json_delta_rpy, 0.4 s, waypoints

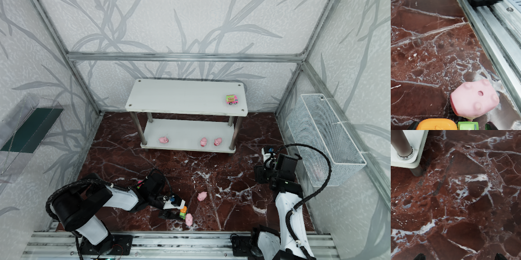R 278 -345 139, 69 6 -72, 8 -100 0, 53. L 124 3 25, -23 -84 -49, -97 25 2, 51. Camera -110 -52 894, 62 0 -78, 1 -100 0

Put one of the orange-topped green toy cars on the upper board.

{"right": {"position": {"x": 0.0, "y": 0.2, "z": 0.1}, "grip": 0.59}, "left": {"position": {"x": 2.3, "y": -1.4, "z": 0.8}, "rotation": {"roll": -0.2, "pitch": -0.7, "yaw": 0.3}, "grip": 0.41}}
